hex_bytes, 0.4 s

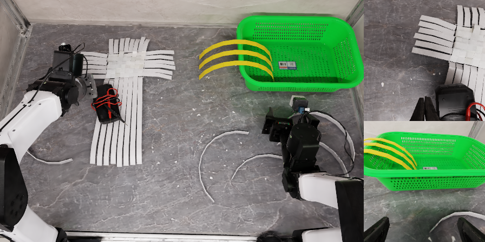R 310 777 367, 14 36 92, 99 -7 -12, 88. L -289 763 442, -13 82 55, 97 -1 24, 0. Camera 859, 1 92 40, 100 -1 0

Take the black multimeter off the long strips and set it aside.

8008008008008008000007408DC6778357D27C45DF
